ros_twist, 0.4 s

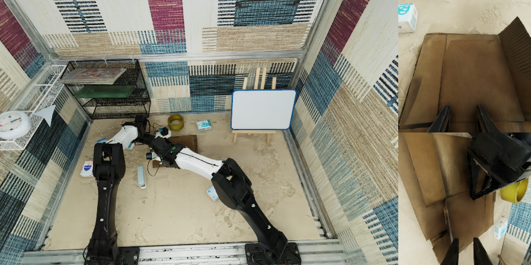R 418 83 76, 63 5 -77, 77 -3 63, 20. L 498 120 25, 1 -82 -57, -100 -2 0, 28. Camera -108 -48 901, 62 1 -79, -2 -100 -3

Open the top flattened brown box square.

right_twist: {linear: {x: 0.009, y: 0.001, z: -0.025}, angular: {x: -0.01, y: 0.02, z: 0.01}}
right_gripper: {position: 0.020}
left_twist: {linear: {x: -0.002, y: 0.002, z: 0.007}, angular: {x: 0.02, y: 0.02, z: 0.01}}
left_gripper: {position: 0.028}
